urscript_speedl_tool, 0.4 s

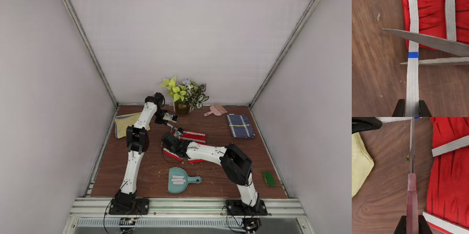R -49 809 442, -31 72 62, 76 58 -29, 9. L -69 809 599, 33 94 5, -27 15 -95, 12. Camera 895, 0 78 63, 100 0 0

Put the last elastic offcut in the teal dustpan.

speedl(in_tool([0.001, 0.002, 0.008, -0.01, 0.08, 0.00]), a=5) # right
rq_move(255) # right
speedl(in_tool([0.000, -0.001, 0.001, 0.00, 0.00, 0.00]), a=5) # left
rq_move(234) # left
